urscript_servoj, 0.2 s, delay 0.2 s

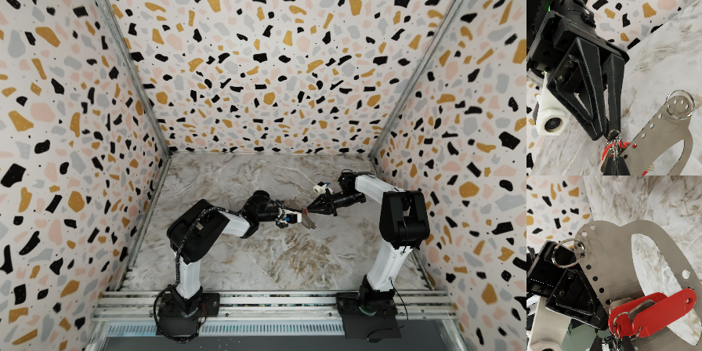R joints 3 110 75 -70 -69 -3, 300 -131 148, -14 92 -35, -17 -37 -91, 13. L joints -42 109 47 48 39 49, 288 -87 144, 16 -97 -17, -76 -2 -65, 2. Camera -144 77 874, 64 -3 -76, -1 -100 3
servoj([0.0507, 1.9154, 1.3017, -1.2145, -1.2013, -0.0439]) # right
rq_move(219) # right
servoj([-0.7256, 1.8938, 0.8265, 0.8369, 0.6728, 0.8566]) # left
rq_move(251) # left

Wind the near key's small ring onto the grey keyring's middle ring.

servoj([0.0252, 1.9281, 1.3279, -1.2814, -1.1994, -0.1156]) # right
rq_move(218) # right
servoj([-0.7261, 1.8868, 0.8256, 0.8364, 0.6846, 0.8573]) # left
rq_move(255) # left
